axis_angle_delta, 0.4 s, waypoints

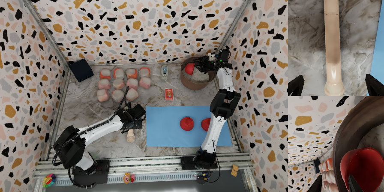R 608 -364 164, 65 58 -50, -30 -41 -86, 41. L 220 83 86, 26 -1 -97, 4 -100 2, 93. Camera -89 21 978, 49 -3 -87, -4 -100 1

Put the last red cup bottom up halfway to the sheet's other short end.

right position: 0.9 0.3 -2.1; rotation: -0.03 0.87 -0.50 1.8; gripper: 4.2
left position: -0.9 0.2 3.6; rotation: 0.90 0.29 -0.33 1.7; gripper: 9.4
